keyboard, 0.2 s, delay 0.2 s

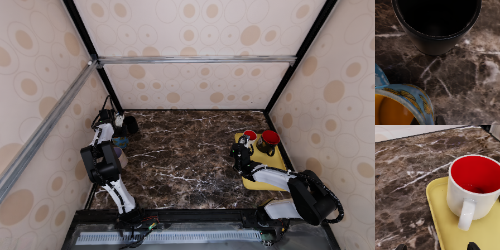R 311 773 480, 28 42 86, 95 2 -32, 49. L -387 774 571, 2 86 51, 100 -3 0, 10. Camera 885, 1 77 63, 100 -1 0

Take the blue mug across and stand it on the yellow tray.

R> a15 r7 s12 q11 j1 L> d20 r22 s10 i1 e6 x10
